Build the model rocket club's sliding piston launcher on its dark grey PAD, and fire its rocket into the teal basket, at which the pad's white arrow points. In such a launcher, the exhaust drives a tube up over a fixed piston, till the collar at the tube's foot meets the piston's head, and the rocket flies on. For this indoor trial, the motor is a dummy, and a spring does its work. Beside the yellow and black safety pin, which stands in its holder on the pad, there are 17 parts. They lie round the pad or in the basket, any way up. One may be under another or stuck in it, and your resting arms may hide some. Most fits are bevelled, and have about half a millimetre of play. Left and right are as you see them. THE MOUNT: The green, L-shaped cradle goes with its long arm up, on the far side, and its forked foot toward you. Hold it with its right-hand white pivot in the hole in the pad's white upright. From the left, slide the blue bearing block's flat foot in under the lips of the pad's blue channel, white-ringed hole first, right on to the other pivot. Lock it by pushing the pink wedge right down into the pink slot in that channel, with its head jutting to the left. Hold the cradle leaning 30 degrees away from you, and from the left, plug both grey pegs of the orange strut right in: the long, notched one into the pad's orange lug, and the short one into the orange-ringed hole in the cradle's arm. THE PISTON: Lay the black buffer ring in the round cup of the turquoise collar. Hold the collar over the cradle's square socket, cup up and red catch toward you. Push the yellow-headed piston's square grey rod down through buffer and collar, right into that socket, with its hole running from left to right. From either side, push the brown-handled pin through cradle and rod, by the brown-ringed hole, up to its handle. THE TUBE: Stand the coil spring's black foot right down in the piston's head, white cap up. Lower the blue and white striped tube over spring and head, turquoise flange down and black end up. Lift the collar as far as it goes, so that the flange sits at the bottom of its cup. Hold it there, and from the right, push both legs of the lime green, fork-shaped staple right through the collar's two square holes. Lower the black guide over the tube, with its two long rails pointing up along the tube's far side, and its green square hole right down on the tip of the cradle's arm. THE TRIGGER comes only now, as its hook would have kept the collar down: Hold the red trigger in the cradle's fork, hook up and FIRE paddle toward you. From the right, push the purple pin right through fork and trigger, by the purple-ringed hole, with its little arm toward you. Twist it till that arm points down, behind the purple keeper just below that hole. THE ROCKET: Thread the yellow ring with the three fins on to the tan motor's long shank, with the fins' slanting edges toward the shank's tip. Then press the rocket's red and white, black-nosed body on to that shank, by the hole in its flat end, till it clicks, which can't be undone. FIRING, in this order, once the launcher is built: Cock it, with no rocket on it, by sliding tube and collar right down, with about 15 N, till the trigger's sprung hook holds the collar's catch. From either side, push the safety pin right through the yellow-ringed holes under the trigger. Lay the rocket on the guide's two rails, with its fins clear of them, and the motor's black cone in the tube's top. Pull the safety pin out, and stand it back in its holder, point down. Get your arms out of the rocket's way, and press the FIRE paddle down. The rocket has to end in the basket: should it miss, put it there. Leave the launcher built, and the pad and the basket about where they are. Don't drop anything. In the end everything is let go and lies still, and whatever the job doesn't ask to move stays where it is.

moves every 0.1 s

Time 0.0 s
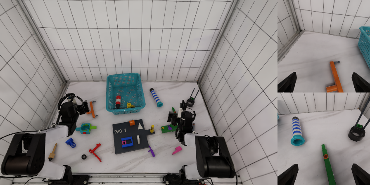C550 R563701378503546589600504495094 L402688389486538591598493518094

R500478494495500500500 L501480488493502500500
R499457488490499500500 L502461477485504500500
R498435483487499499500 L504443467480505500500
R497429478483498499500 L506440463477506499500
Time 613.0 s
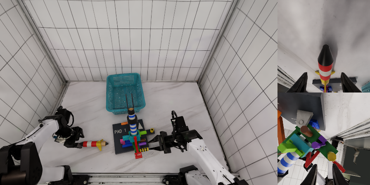C550 R514688319415553497516521404026 L417711330533594501499499600056

R498483504479495508500
R495486507477497509500
R494485512478498511500
R495493514478500512500
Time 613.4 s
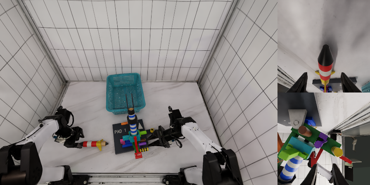C550 R512688323413546483519500402026 L417711330533594501499499600056

R496501514478501512500
R497500508484501510500
R499501504489501509500
R500500501492502509500
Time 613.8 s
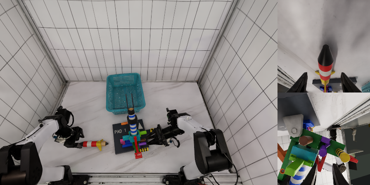C550 R511691326410537477520486403026 L417711330533594501499499600056

R501503501492502508500
R501505499492502507500
R501505498492502507500
R502504499493502506500
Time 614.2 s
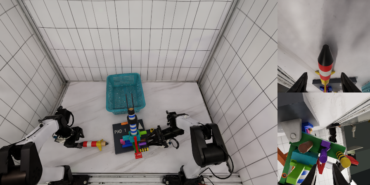C550 R511694325409532475520483404026 L417711330533594501499499600056

R502504500493503506500
R502504500493503506500
R502502499494503506500
R502500500495502505500
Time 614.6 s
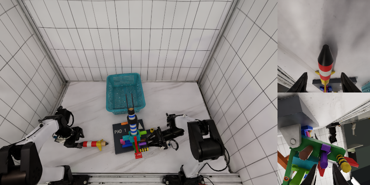C550 R511697325408528474521480404026 L417711330533594501499499600056

R502497500496502504500
R501495500495502503500
R502494500495503503500
R502494500495503503500
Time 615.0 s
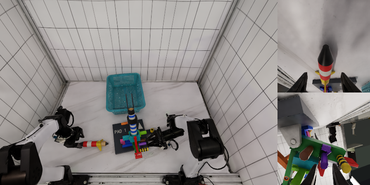C550 R511697325407527474521481404026 L417711330533594501499499600056

R501495500495502502500
R501497499495501501500
R500498499497501500500
hold
